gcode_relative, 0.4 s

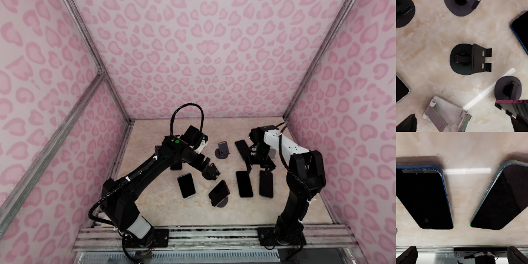R 272 -242 91, -33 1 -94, -3 -100 0, 90. L 284 63 189, 24 -32 -92, -59 -80 13, 90. Camera -113 57 885, 64 1 -77, -1 -100 -2

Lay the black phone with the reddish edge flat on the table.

T1 G91 G1 X0.0 Y0.0 Z0.0 A0.0 B0.0 C0.0 S90.8
T2 G91 G1 X-82.9 Y-40.4 Z-1.9 A-6.8 B-13.0 C-17.7 S90.4
